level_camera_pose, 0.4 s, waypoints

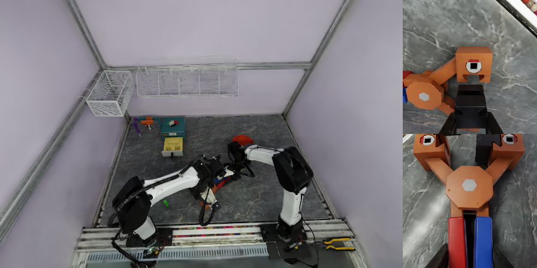R 112 845 354, -60 71 -37, -53 0 85, 40. L 1 788 268, 2 100 2, -80 3 -60, 29. Camera 873, 0 78 63, 100 0 0
R528711339440571463447500585040 L500697317502600502420503440029

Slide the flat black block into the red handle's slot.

R528712339442573464447501585000 L500699317499600501420500440018
